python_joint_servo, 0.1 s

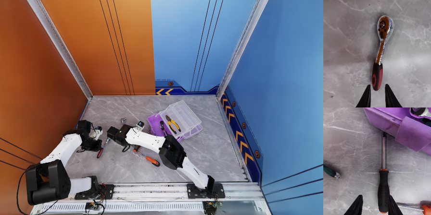R joints 65 136 124 -74 30 96, 277 94 96, 49 -15 -86, -50 -85 -13, 37. L joints 10 75 46 -52 4 19, 230 338 67, 16 -3 -99, -14 -99 1, 21. Camera -131 -65 883, 65 0 -76, -1 -100 0
right.servo_j([1.140, 2.368, 2.165, -1.287, 0.516, 1.674])
right.gripper.move(0.037)
left.servo_j([0.182, 1.307, 0.802, -0.911, 0.066, 0.324])
left.gripper.move(0.021)

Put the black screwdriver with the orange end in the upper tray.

right.servo_j([1.156, 2.423, 2.151, -1.321, 0.545, 1.709])
right.gripper.move(0.036)
